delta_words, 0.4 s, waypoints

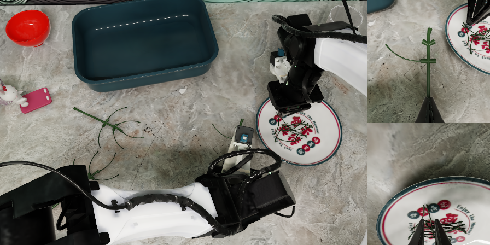R 227 679 371, 0 100 -1, 98 0 20, 15. L 96 666 235, 15 70 70, 97 2 -22, 4. Camera 716, -1 89 45, 100 1 0

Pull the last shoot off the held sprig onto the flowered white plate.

R left 73 up 57 away 1 ccw 15 open 10 L right 0 tipaway 0 close 4
